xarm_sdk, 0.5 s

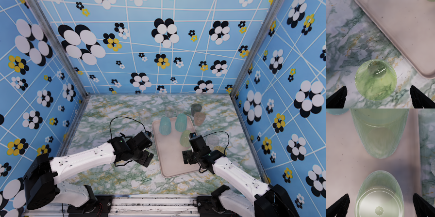R 232 -206 63, 49 11 -87, 21 -98 0, 91. L 208 63 111, 33 -19 -93, -49 -87 0, 91. Camera -112 -50 876, 63 1 -77, 0 -100 -1
right.set_servo_cartesian([231.7, -206.0, 62.8, -179.8, -29.8, 12.0])
right.set_gripper_position(843)
left.set_servo_cartesian([207.9, 62.6, 111.1, 179.9, -22.2, -29.4])
left.set_gripper_position(849)

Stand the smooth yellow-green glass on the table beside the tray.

right.set_servo_cartesian([229.3, -208.8, 90.8, -179.6, -29.7, 11.9])
right.set_gripper_position(847)
left.set_servo_cartesian([223.0, 57.8, 63.7, 179.7, -21.9, -28.7])
left.set_gripper_position(850)
